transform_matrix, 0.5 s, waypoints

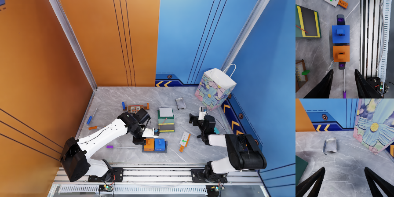R 376 -307 95, 92 -3 -40, -3 -100 1, 92. L 166 80 151, -3 -32 -95, -100 3 2, 49. Camera -124 54 879, 64 1 -76, 1 -100 0
right matrix: 0.398 -0.028 0.917 0.376 -0.006 -1.000 -0.028 -0.307 0.917 0.005 -0.398 0.095; gripper: 0.092
left matrix: -0.022 -0.999 -0.030 0.166 -0.947 0.030 -0.319 0.080 0.320 0.021 -0.947 0.151; gripper: 0.049

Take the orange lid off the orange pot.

left matrix: -0.013 -1.000 -0.006 0.174 -0.943 0.014 -0.334 0.072 0.334 0.002 -0.943 0.152; gripper: 0.050
